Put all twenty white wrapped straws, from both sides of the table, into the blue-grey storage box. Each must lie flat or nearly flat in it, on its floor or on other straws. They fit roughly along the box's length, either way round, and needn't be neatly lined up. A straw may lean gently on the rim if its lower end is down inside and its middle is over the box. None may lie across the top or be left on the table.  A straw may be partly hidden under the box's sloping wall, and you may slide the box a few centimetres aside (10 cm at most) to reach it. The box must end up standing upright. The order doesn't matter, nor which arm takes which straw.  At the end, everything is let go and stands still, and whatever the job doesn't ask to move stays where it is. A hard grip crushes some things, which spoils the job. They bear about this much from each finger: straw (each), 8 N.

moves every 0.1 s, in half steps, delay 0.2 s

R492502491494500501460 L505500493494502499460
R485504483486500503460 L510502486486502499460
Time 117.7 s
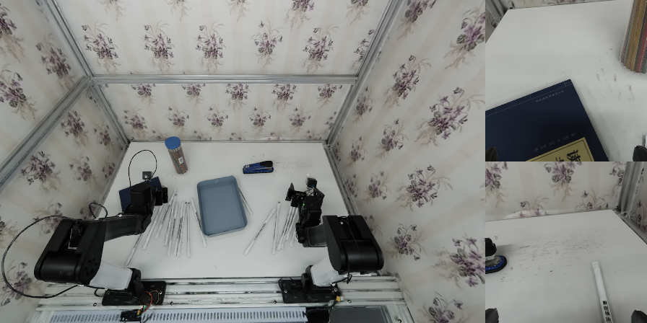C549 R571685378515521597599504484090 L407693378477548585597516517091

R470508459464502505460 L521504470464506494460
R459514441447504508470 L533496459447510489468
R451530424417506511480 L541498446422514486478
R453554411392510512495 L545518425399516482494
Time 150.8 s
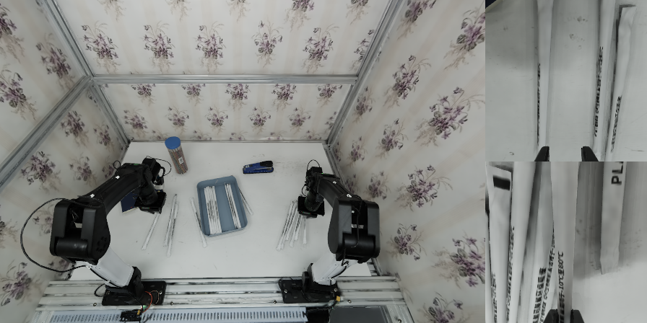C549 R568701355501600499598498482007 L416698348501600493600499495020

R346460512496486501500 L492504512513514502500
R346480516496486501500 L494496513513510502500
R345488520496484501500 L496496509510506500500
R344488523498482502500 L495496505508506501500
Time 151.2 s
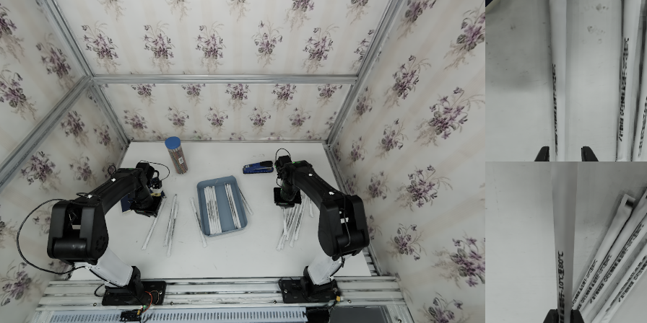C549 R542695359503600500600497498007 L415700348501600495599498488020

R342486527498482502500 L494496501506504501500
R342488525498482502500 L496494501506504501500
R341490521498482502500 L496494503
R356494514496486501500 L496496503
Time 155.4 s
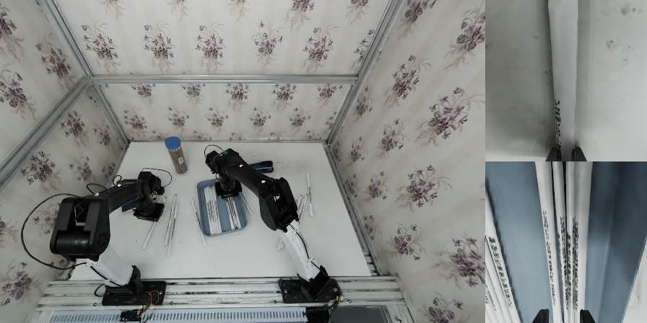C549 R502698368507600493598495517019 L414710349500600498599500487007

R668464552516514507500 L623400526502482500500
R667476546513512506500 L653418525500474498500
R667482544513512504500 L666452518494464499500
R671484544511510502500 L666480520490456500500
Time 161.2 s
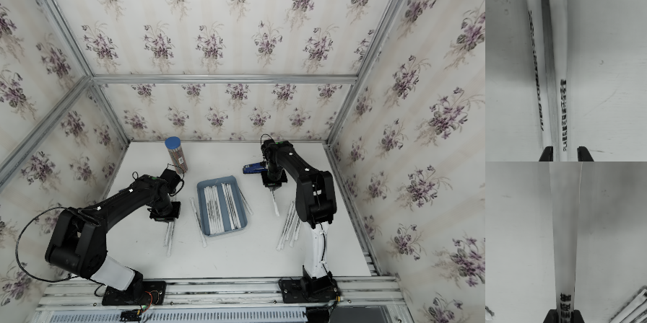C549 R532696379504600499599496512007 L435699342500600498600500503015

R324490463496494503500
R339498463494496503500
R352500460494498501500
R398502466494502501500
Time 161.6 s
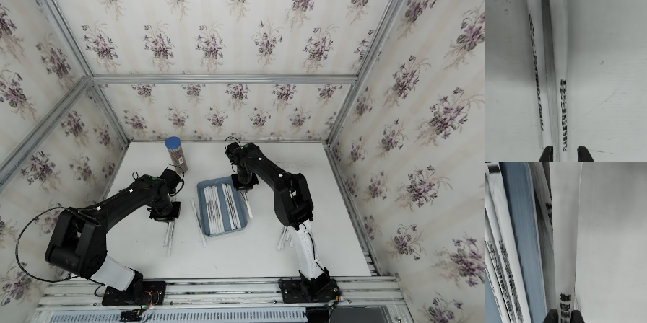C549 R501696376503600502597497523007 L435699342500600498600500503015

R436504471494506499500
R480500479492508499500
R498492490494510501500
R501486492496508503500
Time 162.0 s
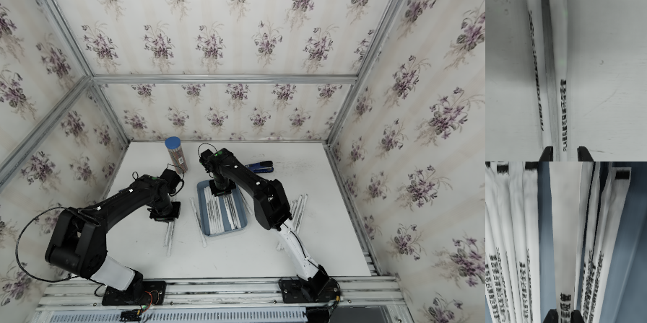C549 R486699372503600501596496526007 L435699342500600498600500503015

R499484494496506503500
R501484494496506503500
R501484494496506503500
R499486496
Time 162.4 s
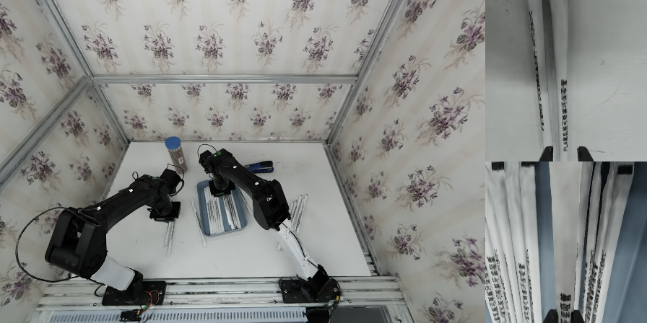C549 R486699371504600501597496525007 L435699342500600498600500503015

R500488498
R500492500
hold
hold
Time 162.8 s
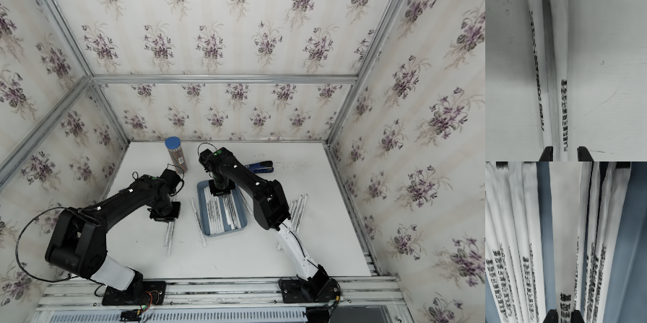C549 R486697371502600499597498523007 L435699342500600498600500503015

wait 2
R500514500 L498522498
R500530502 L498542498
R500548502 L500558500
R497552505 L501562508
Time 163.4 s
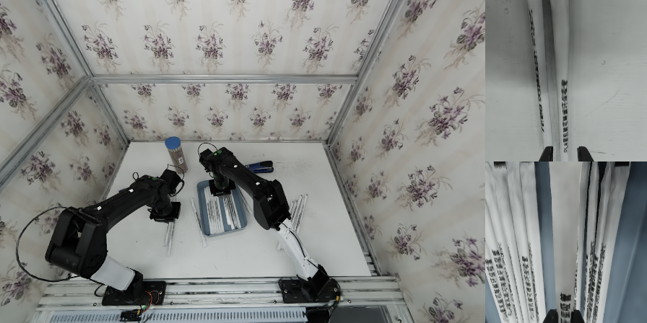C549 R486701370504600497597497523007 L434704340499600496600501503015

R492540510507500505500 L505550515508500497500
R488524512507500507500 L505538517509500496500
R486508515509498506512 L506522519509500496500
R488498512507498507512 L505514517508500497500
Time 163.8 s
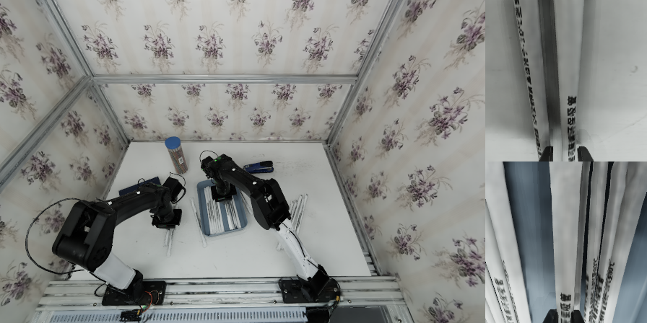C549 R487708369505600497597496523010 L434712339499600495600501503015

R493482507505498505506 L505510515506500497500
R497468505 L505510513
R504432497503498504500 L505510513
R508396490503496506500 L505510513
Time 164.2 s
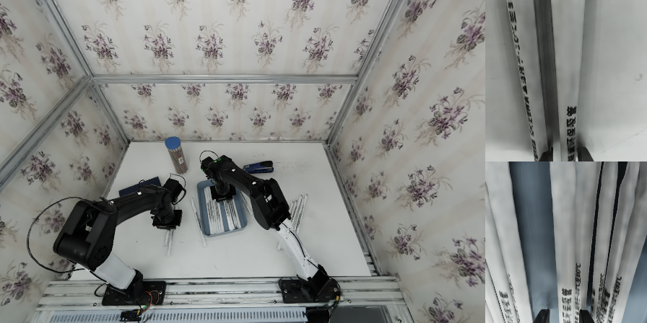C549 R486708370504600498597497523019 L434712339499600495600501503015

R533392471500490512500 L505510513
R557396455497484519500 L505510513
R596418460495476529500 L505510513506500499493
R613444485495468540500 L505510513506500499493
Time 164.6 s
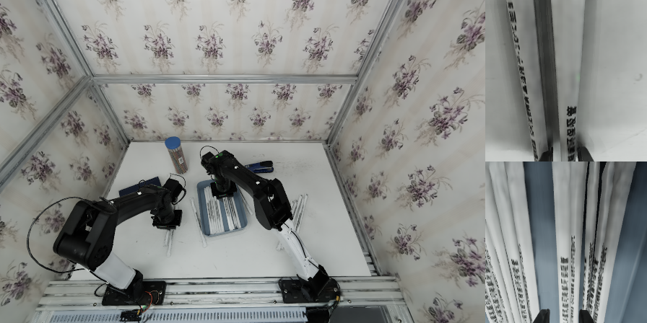C549 R491698366502600495597499524019 L434712339499600495600501503015

R605490507497466539500 L502504512
R583522519501466536500 L498498513
R535536512505468528500 L500480512
R501534506508472521500 L501464514
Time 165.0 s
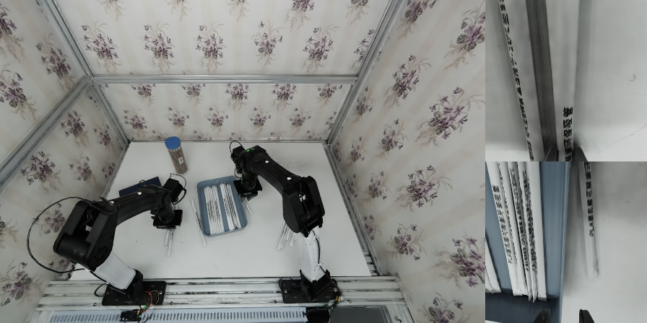C549 R515696365487598487594516529019 L435712339500600496600500503008

R479510506513478516500 L515428524506498501500
R479496508513486514500 L532396531506496499500
R483490507510490510500 L568392548506488499500
R486486503508492509500 L595408554502482500500
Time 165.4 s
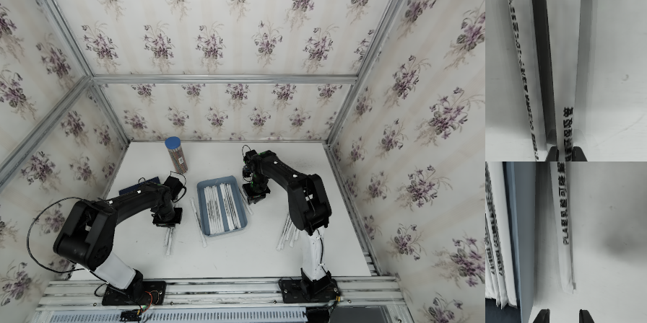C549 R515700365484598487591520536019 L436706343500600497600500503008

R488486500507492507500 L616448556496476501500
R490486500507492507500 L620484555492468501500
R490486500505494505500 L609504549492468501500
R492488499505496503500 L599506549494468501500
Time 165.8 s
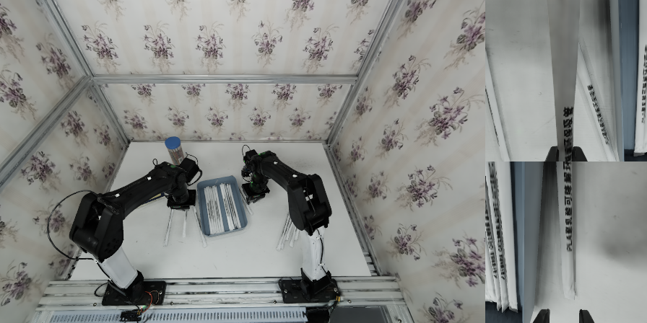C549 R514700366482598488590521538019 L455695355501600500600499508007

R494494499 L565508535498476500500
L542510521498482500500
L517506503498488500500
L511496504500490500500
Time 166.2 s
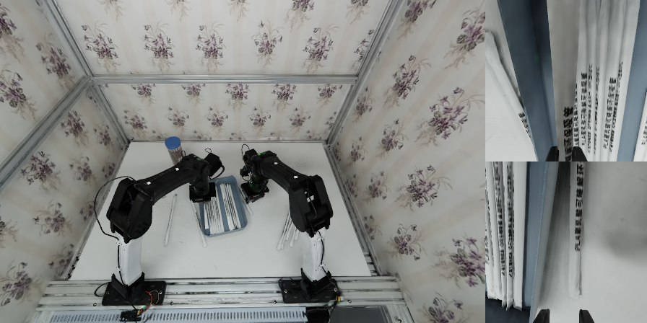C549 R513698366480598490589522540019 L468699361500600498598501518007

L509492502502494498500
L507492505
L507492503
L507492503
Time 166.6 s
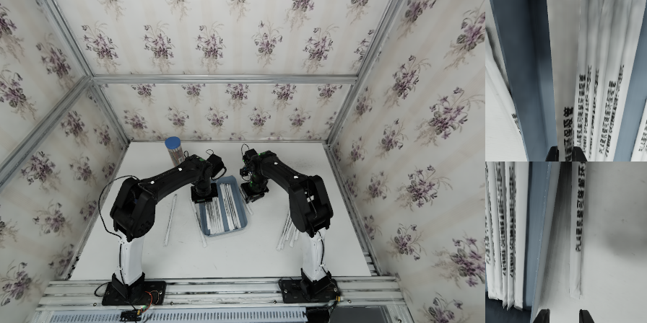C549 R513698366480598490589522540019 L468699361499600498598501521007

L507492503
L505494503
L502496502
hold
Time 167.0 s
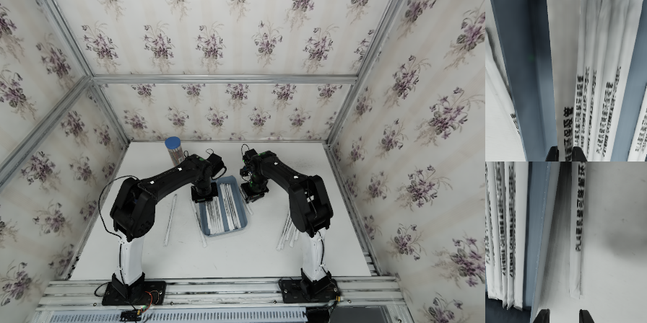C549 R513698366481598490589522540019 L468698362500600499597500523007

hold
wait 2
R502522500 L501516496
R500542498 L499530494
R500560498500498500500 L499548496
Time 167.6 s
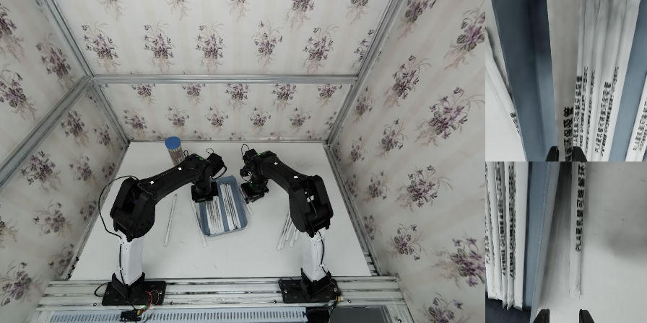C549 R513699365481598490589522540019 L468698362500600499597500523007

R497564505 L499562496
R494558509 L502556500
R494554509 L504550501
R494548509 L504534501500500500513
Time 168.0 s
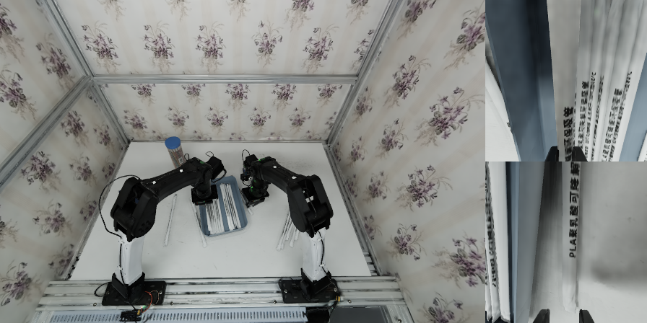C549 R514706364480598490589522540019 L468705361500600498597501523007

R497544505 L504522501500500500513
R496536503 L502504500500500500508
R498530500 L502488498
R500528498 L502454498
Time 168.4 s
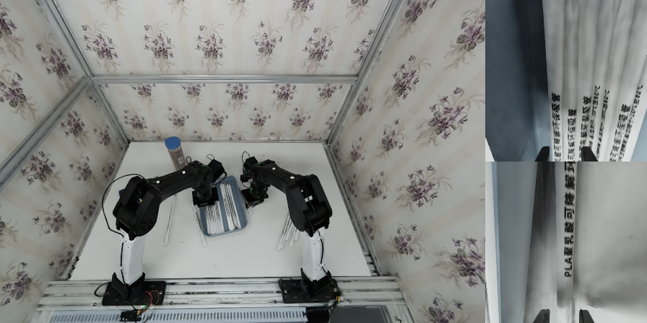C549 R513708365480598492589522541019 L468707362500600498597501523019

R499528496493498497500 L502424500
R501528496493498497500 L502420498
R501524496493498497500 L496432491
R500512498 L491456483
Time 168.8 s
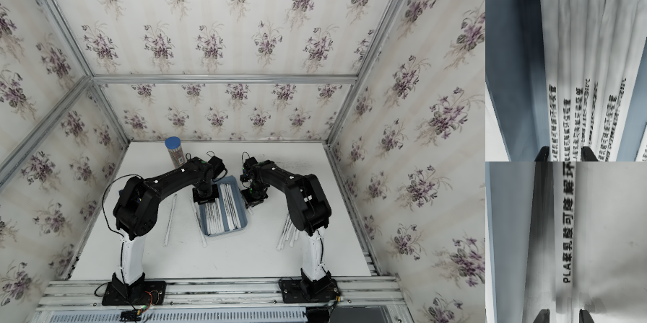C549 R513711365480598490589522541019 L469700364500600499597500523020

R500512498 L491468485
R500512498498498500489 L479474488
R500510498498498500489 L467474488504504497500
R500504498 L425476477505512495500
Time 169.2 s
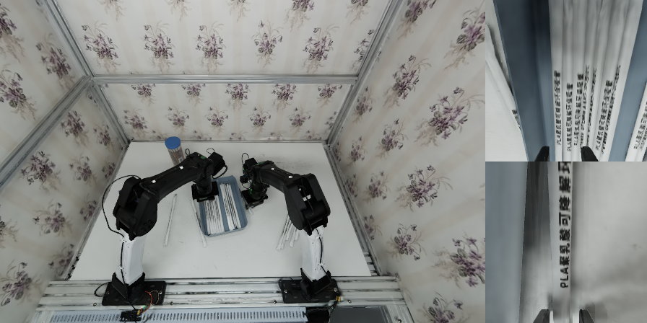C549 R513711365480598490589522541012 L468698362498600496597503523020

R500498498 L385480470505518495500
R513482506 L349482467505526495500
R527466513 L342484470507534495500
R525430512 L363496472509536494500
